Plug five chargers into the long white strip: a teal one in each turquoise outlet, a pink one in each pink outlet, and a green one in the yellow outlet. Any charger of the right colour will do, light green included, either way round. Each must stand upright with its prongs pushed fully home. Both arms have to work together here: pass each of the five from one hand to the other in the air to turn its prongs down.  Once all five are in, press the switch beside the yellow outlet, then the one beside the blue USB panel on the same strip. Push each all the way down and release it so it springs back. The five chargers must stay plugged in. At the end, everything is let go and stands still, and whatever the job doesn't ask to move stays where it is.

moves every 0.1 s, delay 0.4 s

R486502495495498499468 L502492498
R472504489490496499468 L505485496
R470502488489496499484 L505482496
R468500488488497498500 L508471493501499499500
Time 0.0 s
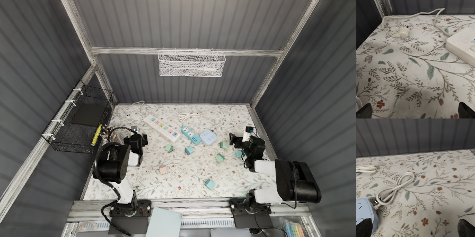C551 R595694378489531594599512507095 L432708382469541586595514528095

R469503488485499498500 L509467489500498497500
R463505486483498498500 L511462485499497496500
R477503489487500499500 L507471489499497497500
R480504488486501499500 L508474486497496495500
R476505487485501499500 L509476481495496493500
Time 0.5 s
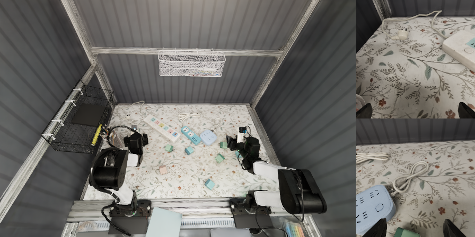C551 R582696373483544588598511514063 L434702379470542586595513527095

R466502486484499499500 L512468476495495490500
R473498489489499499500 L508470482498495492500
R477501488487501499500 L508473480496495492460
R475506486485501498500 L509478475493494491460
R466505484483499498500 L512471472493495490471
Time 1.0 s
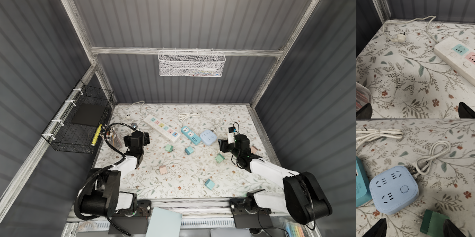C551 R568698367478560577598511519063 L440690373473545585596507527095

R474504488487500498500 L508472478496495492492
R477506487486501498500 L506473476496494492500
R475507485485500498500 L507477473494494491500
R466506483483499498500 L511470470494494490500
R474503487487499498500 L506471476496494492500
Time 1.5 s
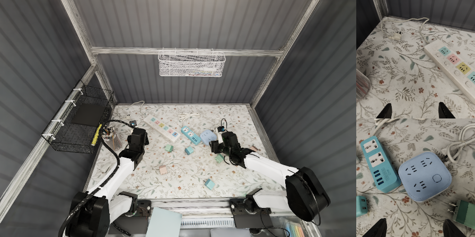C551 R555698362475571566597513523063 L446677367477550583596496529048

R475504486486500498500 L505472475496493492500
R474506484485499497500 L505474472494493492500
R465506481483498497500 L509469469494494491500
R472505483486498498500 L504472475496494493500
R473505481484498498500 L500478477497493494500
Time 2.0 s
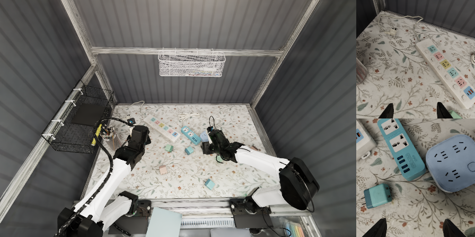C551 R543700357475582551596514524063 L452666358481558579593485533048

R471506480483498497500 L498484478496493496500
R462506478481496497500 L501481478496494496500
R473505480485497498500 L498483484498495497500
R476506478484498497500 L495491489498495499500
R474507477482498497500 L492499493498496501500
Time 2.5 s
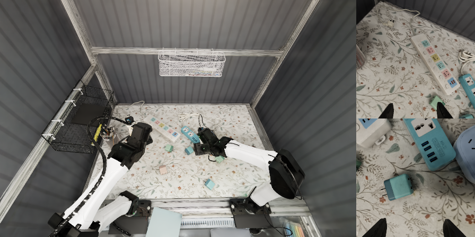C551 R529701353476590536595515526063 L457657351486563576591477536048

R463506477480496497500 L494499495499497502500
R473506478484497497500 L495497497500497502500
R477506476483497496500 L495496498
R476506474482497496500 L496496499
R466506474480496496500 L497496500
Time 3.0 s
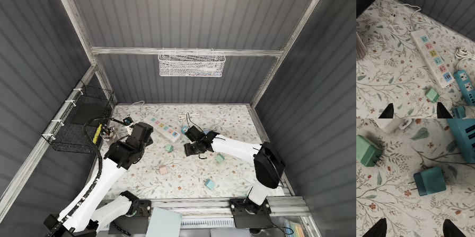C551 R516702349475595521594519528063 L457654348486565575589475538048

R476507476483496496500 L498498500
R478507473482496495500
R479506472481496494500
R472505474481496495500
R478506473482496495500
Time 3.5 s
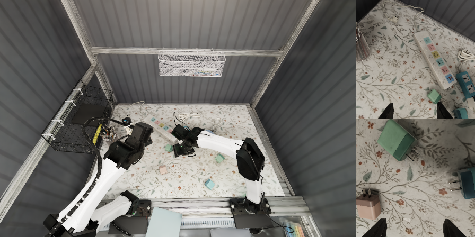C551 R501704344475597504593523530063 L456653348483564575588476540048

R487506472483497494500
R493504475484498494500
R493503478486498494500
R495503479487498495500
R497504480488498495500
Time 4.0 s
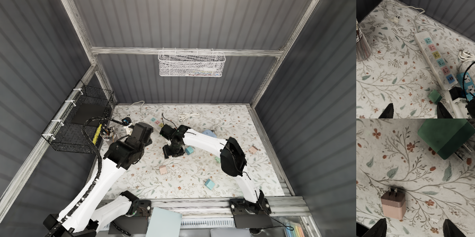C551 R490705340477597489591526531063 L456653348483564575588477540048

R500504480489498494500
R499504482490498495500
R499504482490498495500
R500504482490498495500
R502504483491499495500
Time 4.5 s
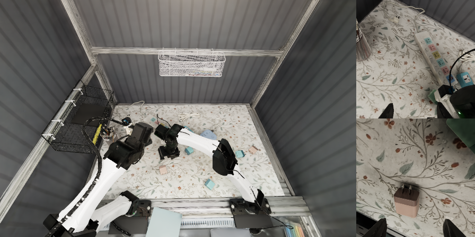C551 R484705337478595480591528531063 L456653348483564575588477540048

R505503484492499495500
R507503485493499495500
R506502487494499496500
R505503488494499496500
R505503488494500496500
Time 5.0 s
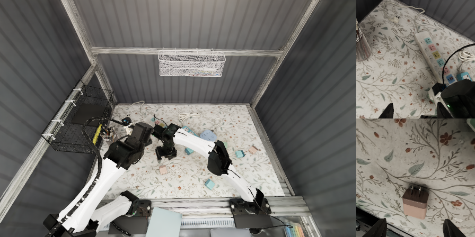C551 R481706336478595476591529531063 L456653348483564575588477540048

R504503490495500497500
R504502492497500497500
R503501496
R502501499
hold
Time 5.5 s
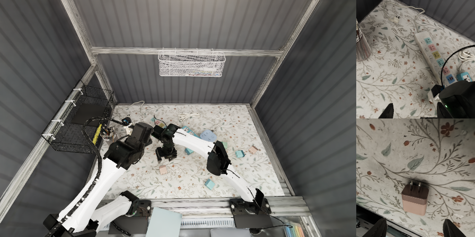C551 R482706334481594472591528531063 L456653348483564575588477540048

hold
hold
hold
hold
hold
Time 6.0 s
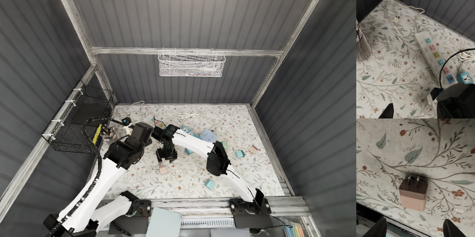C551 R483706332483594471592526530063 L456653348483564575588477540048

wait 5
R496507499
R493515496
R491521495
R491525493
R493525493
R495522495
R497515497
R497512498
R498512497
R498514496
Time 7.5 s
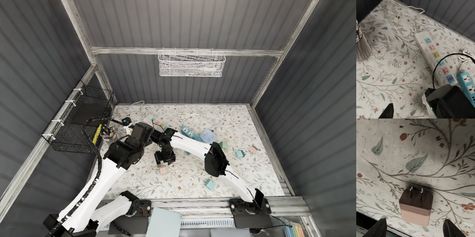C551 R480713331483594471592526530063 L456653348483564575588477540048

R499516495
R499517494
R500513495
R501509496
R501507496
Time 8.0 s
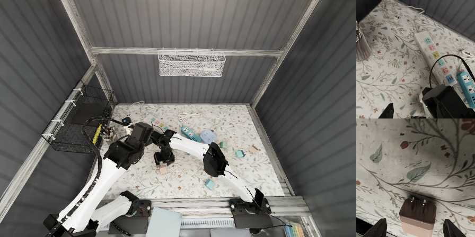C551 R479716331481594471592527530063 L456653348483564575588476540048

R502506496
R502506496
R502505496
R501503497
R501502498
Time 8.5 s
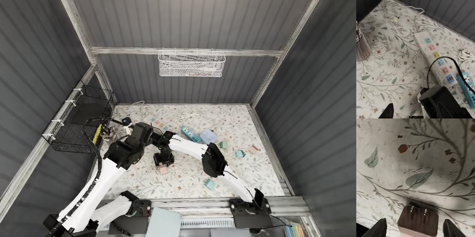C551 R478718331481594471592527530063 L456653348483564575588476540048

R501502499
hold
hold
hold
R500500501500500500460
